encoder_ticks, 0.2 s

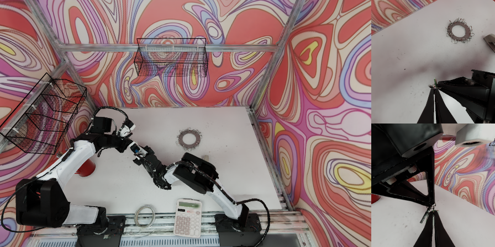R joints 62 132 69 65 24 -14, 340 182 134, 79 61 2, 59 -77 23, 2. L joints -6 81 60 -35 21 28, 346 207 159, 47 -42 -78, -65 -76 2, 2. Camera -121 -65 873, 63 -1 -77, -2 -100 0
2752,3554,2836,2792,2316,1890,2,1985,2967,2726,1649,2291,2369,2

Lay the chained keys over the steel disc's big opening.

2753,3554,2836,2787,2309,1890,0,1984,2970,2731,1648,2290,2370,0
